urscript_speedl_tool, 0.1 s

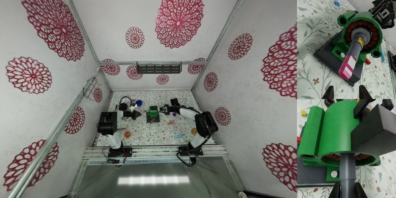R 122 770 494, -78 58 24, -6 -44 89, 18. L -93 790 463, 93 33 18, 35 -60 -72, 33. Camera 878, 0 76 65, 100 0 0

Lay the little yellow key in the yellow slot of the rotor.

speedl(in_tool([0.000, 0.000, 0.000, 0.00, 0.00, 0.00]), a=5) # right
rq_move(255) # right
speedl(in_tool([-0.074, 0.045, -0.010, 0.60, -0.74, 0.60]), a=5) # left
rq_move(165) # left
